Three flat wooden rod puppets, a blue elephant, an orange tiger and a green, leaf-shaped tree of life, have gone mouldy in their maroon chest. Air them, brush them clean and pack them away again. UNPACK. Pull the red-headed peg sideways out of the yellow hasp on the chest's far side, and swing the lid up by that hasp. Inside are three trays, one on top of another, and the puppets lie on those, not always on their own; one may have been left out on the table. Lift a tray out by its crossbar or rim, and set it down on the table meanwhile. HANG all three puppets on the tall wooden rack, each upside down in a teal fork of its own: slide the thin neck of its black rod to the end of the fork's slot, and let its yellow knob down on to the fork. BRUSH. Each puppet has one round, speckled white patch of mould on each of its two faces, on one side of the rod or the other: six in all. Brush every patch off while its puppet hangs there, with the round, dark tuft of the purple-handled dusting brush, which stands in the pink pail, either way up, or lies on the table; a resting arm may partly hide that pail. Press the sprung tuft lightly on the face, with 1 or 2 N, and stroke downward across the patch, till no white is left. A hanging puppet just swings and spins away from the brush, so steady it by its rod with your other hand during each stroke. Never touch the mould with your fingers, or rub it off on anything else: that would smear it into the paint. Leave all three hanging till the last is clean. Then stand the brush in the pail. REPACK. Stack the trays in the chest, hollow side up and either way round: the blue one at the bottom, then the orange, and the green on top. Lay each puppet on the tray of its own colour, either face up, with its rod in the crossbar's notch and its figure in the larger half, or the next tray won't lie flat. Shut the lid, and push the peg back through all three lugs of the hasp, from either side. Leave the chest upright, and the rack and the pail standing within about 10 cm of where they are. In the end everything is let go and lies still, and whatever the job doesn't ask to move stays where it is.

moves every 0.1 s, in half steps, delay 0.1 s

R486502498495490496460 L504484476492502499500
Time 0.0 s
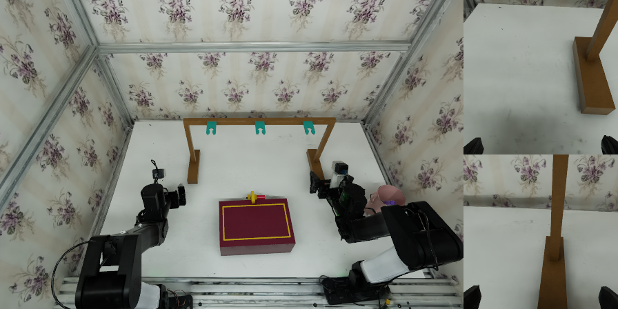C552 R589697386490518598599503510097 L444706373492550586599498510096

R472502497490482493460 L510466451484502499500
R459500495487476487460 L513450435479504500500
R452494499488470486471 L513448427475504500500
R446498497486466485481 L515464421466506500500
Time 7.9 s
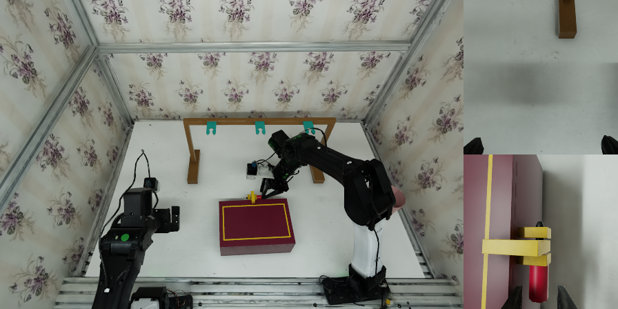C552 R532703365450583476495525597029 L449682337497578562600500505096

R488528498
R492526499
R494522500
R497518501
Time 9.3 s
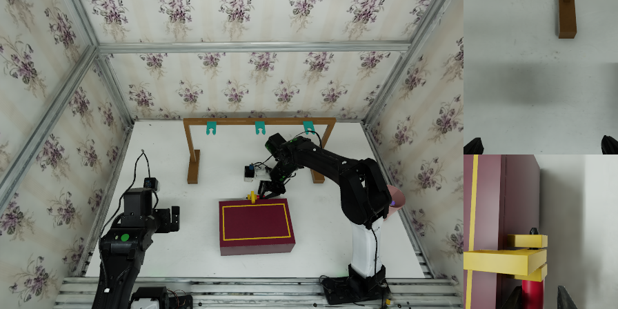C552 R530706365451583475495526597028 L449682337497578562600500505096

R500500500500500500495
R499500502502500501495
R499500502502500501495
R501500503502502501495
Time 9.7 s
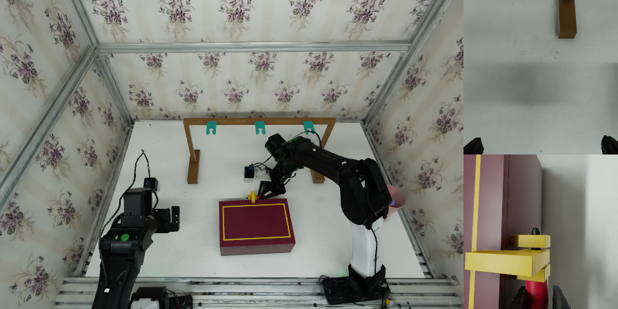C552 R530706365451584475495526596021 L449682337497578562600500505096

R501500504502502501495
R501498504503502499495
R500498506504500499495
R500498506504500499495
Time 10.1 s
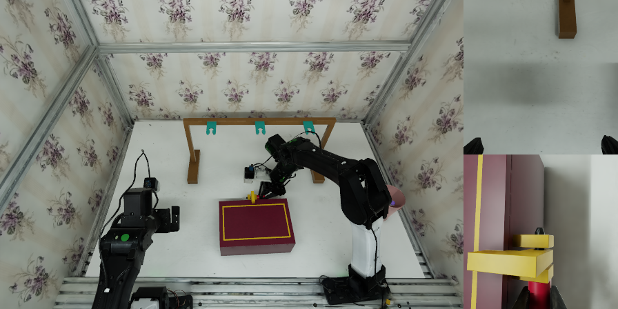C552 R530706364451583474495527596017 L449682337497578562600500505096

R500498506504500499495
R509496505502500501509
R518496504
R525496500
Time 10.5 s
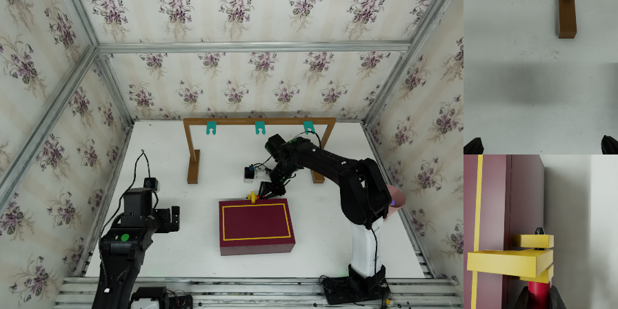C552 R530706364451583474495527596017 L449682337497578562600500505096

R534496498
R544496500
R554496503
R558496502
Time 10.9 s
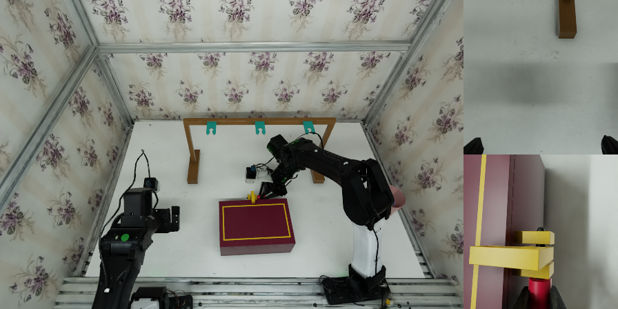C552 R531707364449582474494526596017 L449682337497578562600500505096

R552494502
R544494500
R532492498
R532492500
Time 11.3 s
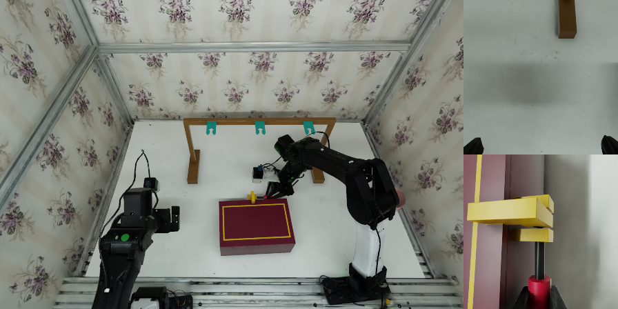C552 R537707364450583474494527596017 L449682337497578562600500505096

R532490500
R535490501
R535490501
R525488495
